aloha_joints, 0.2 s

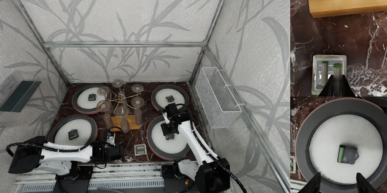R joints 15 65 52 -63 0 0, 211 -250 132, 23 6 -97, 25 -97 0, 59. L joints -78 78 36 -36 -28 -73, 124 91 48, 49 -8 -87, -5 -100 6, 14. Camera -139 -90 904, 63 -2 -78, -1 -100 1
[-1.359, 1.368, 0.636, -0.636, -0.483, -1.279, 0.14, 0.258, 1.134, 0.900, -1.096, 0.002, 0.002, 0.62]

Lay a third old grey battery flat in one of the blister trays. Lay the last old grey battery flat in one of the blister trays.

[-1.363, 1.366, 0.636, -0.645, -0.493, -1.275, 0.00, 0.258, 1.134, 0.900, -1.096, 0.002, 0.002, 0.63]
